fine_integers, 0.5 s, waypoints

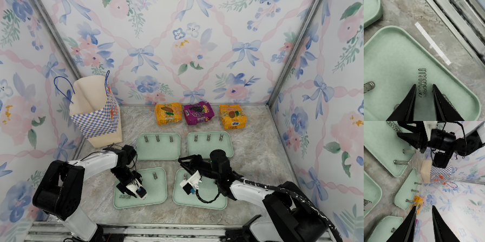R 274 -43 152, 44 86 -25, 7 25 97, 30. L 195 168 25, -31 -30 -90, -74 67 3, 31. Camera -103 -56 878, 64 1 -76, -3 -100 -3
27372,-4305,15166,4717,22183,16909,3029,19523,16784,2452,11068,-24760,2145,3101

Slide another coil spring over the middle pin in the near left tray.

27380,-4300,15183,4719,22186,16906,3110,19930,16747,2189,11192,-24855,2330,3070
